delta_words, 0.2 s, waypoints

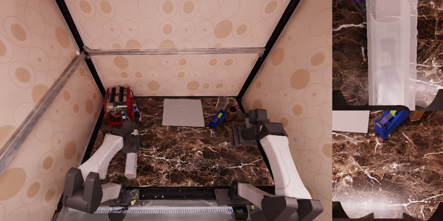R 381 677 333, -1 91 41, 100 0 3, 50. L -197 797 334, 1 97 26, 100 -2 7, 49. Camera 876, 0 77 64, 100 0 0

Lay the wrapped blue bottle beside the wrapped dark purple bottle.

R right 0 close 1 L left 34 down 6 near 2 tipnear 1 cw 3 tipleft 1 close 39
